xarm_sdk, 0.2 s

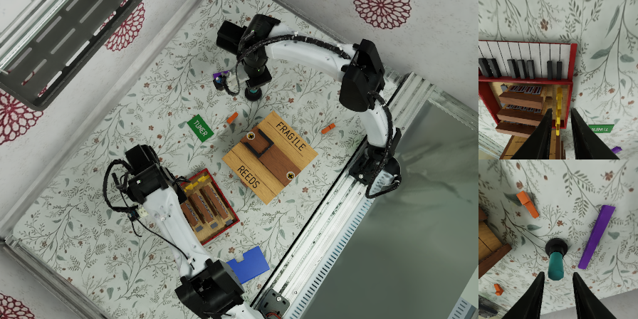R 428 -245 96, 2 0 -100, 86 -51 2, 39. L 413 154 86, 0 0 -100, 95 -31 0, 27. Camera 219 106 985, 11 -15 -98, -81 -59 0
right.set_servo_cartesian([427.6, -245.3, 95.5, 179.1, -0.2, 59.7])
right.set_gripper_position(358)
left.set_servo_cartesian([413.2, 153.5, 86.1, 180.0, 0.0, 71.9])
left.set_gripper_position(246)

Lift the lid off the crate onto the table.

right.set_servo_cartesian([400.0, -227.4, 139.8, 179.6, -0.6, 51.1])
right.set_gripper_position(451)
left.set_servo_cartesian([413.2, 153.6, 85.8, 180.0, 0.0, 71.9])
left.set_gripper_position(252)
